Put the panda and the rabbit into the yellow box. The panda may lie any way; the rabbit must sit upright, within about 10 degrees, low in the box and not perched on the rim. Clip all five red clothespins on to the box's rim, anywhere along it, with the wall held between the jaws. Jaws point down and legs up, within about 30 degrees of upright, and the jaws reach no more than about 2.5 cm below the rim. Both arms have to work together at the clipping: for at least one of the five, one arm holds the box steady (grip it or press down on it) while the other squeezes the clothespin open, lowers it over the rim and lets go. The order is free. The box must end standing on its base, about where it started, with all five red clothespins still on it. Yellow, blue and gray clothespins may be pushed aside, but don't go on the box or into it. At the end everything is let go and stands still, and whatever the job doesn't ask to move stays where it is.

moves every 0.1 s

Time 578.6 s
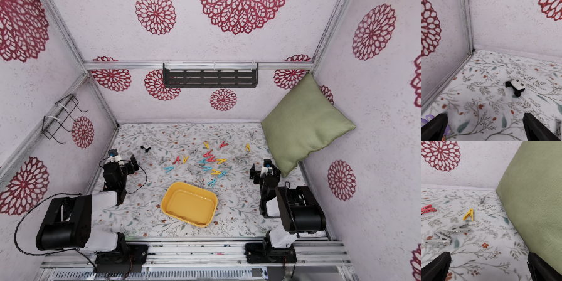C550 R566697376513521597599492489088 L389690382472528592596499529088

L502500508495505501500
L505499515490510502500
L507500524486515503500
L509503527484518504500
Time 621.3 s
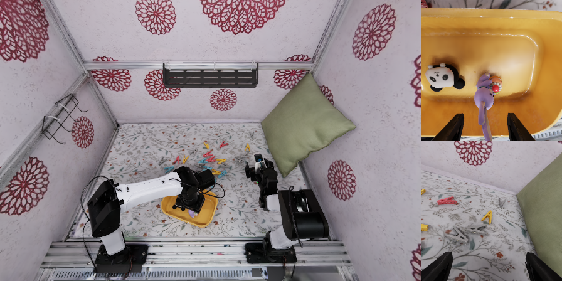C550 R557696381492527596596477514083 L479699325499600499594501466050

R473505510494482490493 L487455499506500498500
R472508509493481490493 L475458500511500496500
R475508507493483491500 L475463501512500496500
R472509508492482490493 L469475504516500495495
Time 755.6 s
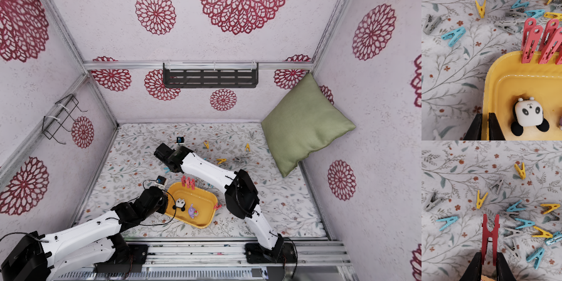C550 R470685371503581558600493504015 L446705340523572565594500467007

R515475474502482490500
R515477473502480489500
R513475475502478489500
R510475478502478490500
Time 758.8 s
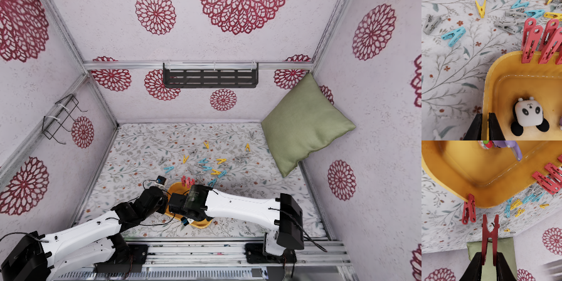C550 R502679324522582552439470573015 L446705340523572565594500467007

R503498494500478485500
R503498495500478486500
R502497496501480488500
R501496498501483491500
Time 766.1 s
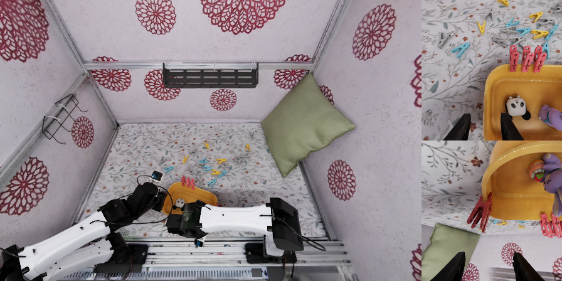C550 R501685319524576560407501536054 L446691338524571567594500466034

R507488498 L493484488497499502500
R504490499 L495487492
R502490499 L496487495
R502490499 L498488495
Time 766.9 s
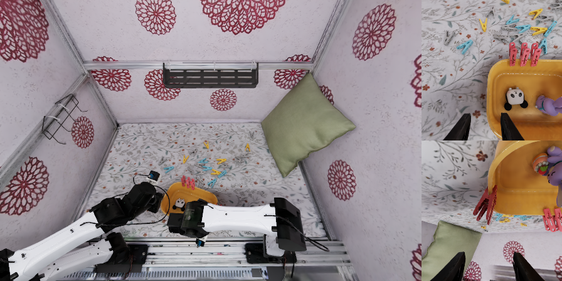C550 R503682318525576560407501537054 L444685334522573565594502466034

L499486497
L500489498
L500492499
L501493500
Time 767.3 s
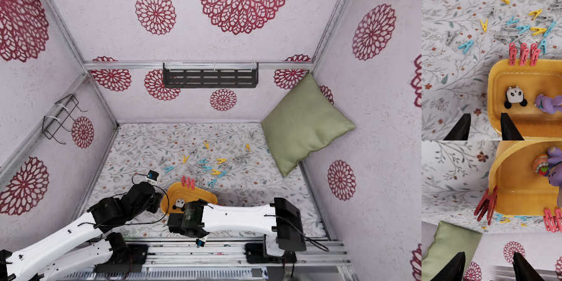C550 R503682318525576559407501537054 L443684334521573564594502466034

L501493500
L502492500502499498500
L502493500
L501495500
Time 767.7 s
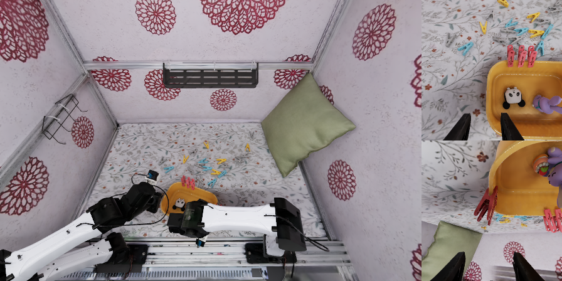C550 R503682318525577559407501537054 L444683334522572565594501467034

L499498501
hold
hold
hold
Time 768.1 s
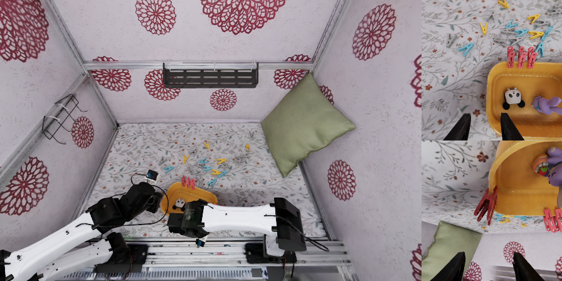C550 R503682318525577559407501537054 L444682334522572566594501467034

hold
hold
hold
hold
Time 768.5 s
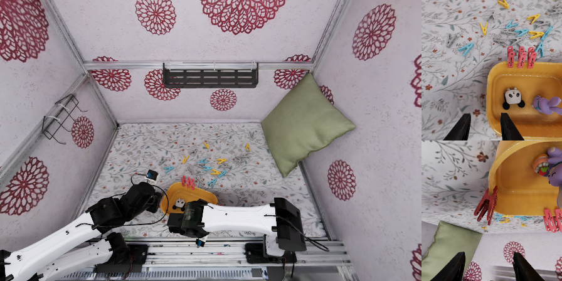C550 R503682318525577559407501537054 L444682334522572566594501467034

hold
hold
hold
hold
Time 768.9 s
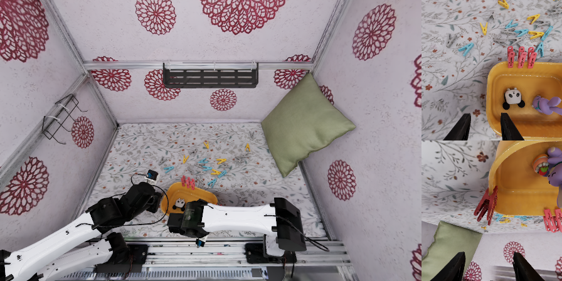C550 R503682318525577559407501537054 L444682334522572566594501467034

done
